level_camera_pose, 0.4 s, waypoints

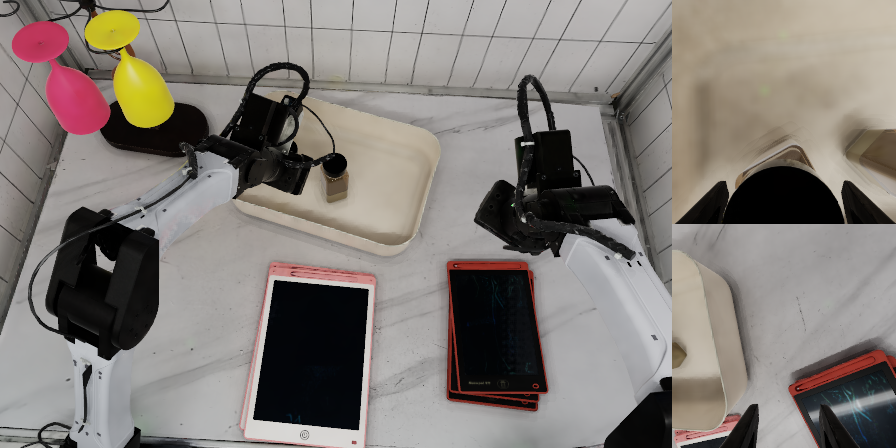R 258 723 350, -5 91 40, 84 26 -47, 40. L -84 805 499, 22 84 50, 92 0 -40, 75. Camera 877, 1 90 43, 100 -1 0
R564681338495591540584526453040 L479701375522584550592500460075

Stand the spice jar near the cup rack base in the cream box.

R564681338495591540585526453040 L471681357522583552592500460076
